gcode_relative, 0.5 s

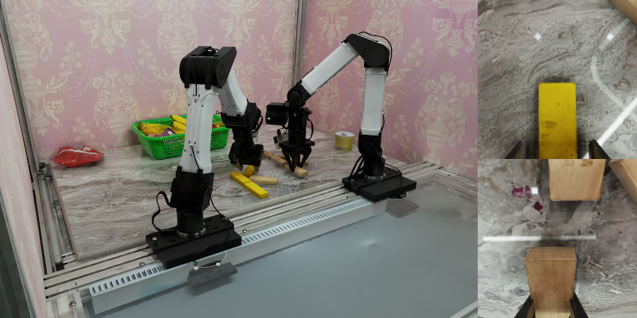R 187 -153 26, -2 -1 -100, -2 -100 1, 29. L 269 -21 24, 36 -37 -86, -72 -70 0, 48. Camera -706 584 492, 81 -47 -36, -50 -86 -1

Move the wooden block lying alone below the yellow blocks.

T1 G91 G1 X33.7 Y43.5 Z24.4 A0.2 B-0.3 C0.1 S16.5
T2 G91 G1 X12.0 Y47.8 Z23.0 A2.6 B2.5 C2.4 S48.6
